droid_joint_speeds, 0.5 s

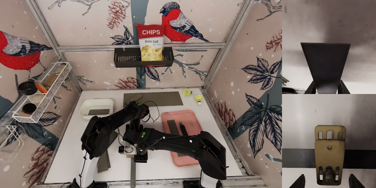R joints 65 105 77 -53 -2 -26, 157 30 64, 2 15 -99, 100 -1 2, 59. L joints -41 123 100 -82 6 -41, 253 62 63, -26 9 -96, 1 -99 -10, 27. Camera -62 18 811, 68 -1 -73, -2 -100 -1

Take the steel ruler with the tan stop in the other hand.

[0.00, 0.00, 0.00, -0.01, 0.00, 0.00, 0.79, 0.00, 0.00, 0.00, 0.00, 0.00, 0.00, 0.85]
